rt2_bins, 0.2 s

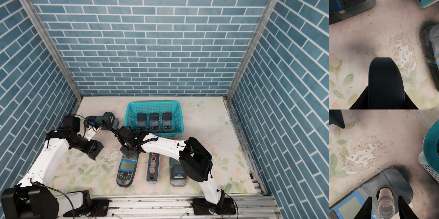R 262 127 92, 31 37 -88, 76 -64 -1, 38. L 258 304 131, 31 -15 -94, -42 -91 0, 41. Camera -131 -52 890, 64 -2 -76, -2 -100 1

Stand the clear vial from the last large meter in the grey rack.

0 128 128 128 129 128 128 156 128 128 128 128 128 128 174
